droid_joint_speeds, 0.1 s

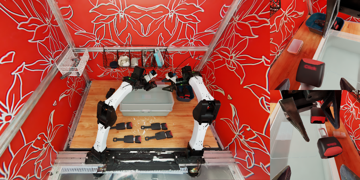R joints 1 119 119 -71 -63 -78, 442 -154 272, 14 89 -43, 99 -10 13, 71. L joints -32 123 123 -36 25 26, 464 -66 268, 39 -74 -54, -91 -39 -12, 75. Camera -129 66 887, 65 0 -76, 0 -100 0

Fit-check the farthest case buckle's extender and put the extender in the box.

[0.00, 0.01, 0.02, -0.01, 0.00, 0.00, 0.29, 0.00, -0.02, -0.02, -0.03, 0.01, 0.05, 0.23]
